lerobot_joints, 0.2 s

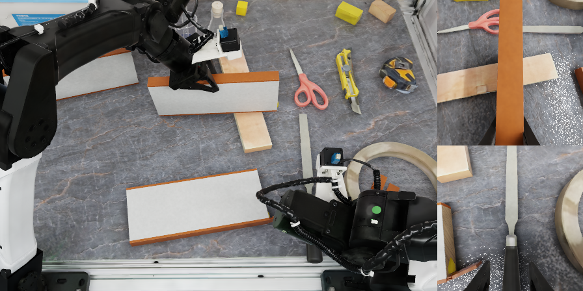R joints 69 51 23 -48 35 68, 141 -199 56, 60 -2 -80, -6 -100 -2, 40. L joints -28 122 99 -45 35 54, 383 -12 109, 0 -63 -78, -100 2 -2, 22. Camera -119 -8 727, 50 -2 -87, -1 -100 2
{"right_j1.pos": 69.1, "right_j2.pos": 50.6, "right_j3.pos": 22.6, "right_j4.pos": -47.6, "right_j5.pos": 34.9, "right_j6.pos": 68.3, "right_grip.pos": 42, "left_j1.pos": -28.4, "left_j2.pos": 121.7, "left_j3.pos": 99.0, "left_j4.pos": -44.7, "left_j5.pos": 34.5, "left_j6.pos": 54.1, "left_grip.pos": 23}

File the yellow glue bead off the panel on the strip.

{"right_j1.pos": 69.5, "right_j2.pos": 51.2, "right_j3.pos": 22.2, "right_j4.pos": -47.4, "right_j5.pos": 36.8, "right_j6.pos": 69.0, "right_grip.pos": 43, "left_j1.pos": -28.4, "left_j2.pos": 123.5, "left_j3.pos": 98.0, "left_j4.pos": -47.4, "left_j5.pos": 32.8, "left_j6.pos": 53.9, "left_grip.pos": 0}
